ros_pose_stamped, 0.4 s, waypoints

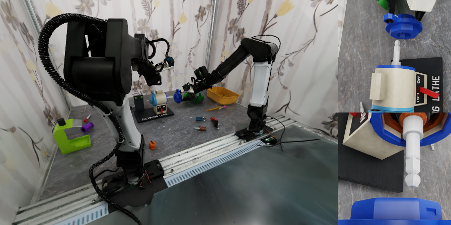R 384 -86 96, 45 72 -53, 73 4 68, 50. L 300 93 239, 47 -61 -64, -83 -5 -56, 23. Camera -328 326 430, 80 -37 -48, -42 -91 0
right_pose: {position: {x: 0.3844, y: -0.0859, z: 0.0963}, orientation: {x: -0.493, y: -0.721, z: -0.487, w: 0.022}}
right_gripper: {position: 0.0495}
left_pose: {position: {x: 0.2997, y: 0.0927, z: 0.2388}, orientation: {x: 0.587, y: -0.688, z: 0.426, w: 0.023}}
left_gripper: {position: 0.0227}

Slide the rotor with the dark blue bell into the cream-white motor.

right_pose: {position: {x: 0.3941, y: -0.0846, z: 0.1035}, orientation: {x: -0.492, y: -0.711, z: -0.502, w: -0.001}}
right_gripper: {position: 0.0085}
left_pose: {position: {x: 0.2991, y: 0.0924, z: 0.2397}, orientation: {x: 0.590, y: -0.687, z: 0.422, w: 0.021}}
left_gripper: {position: 0.0223}
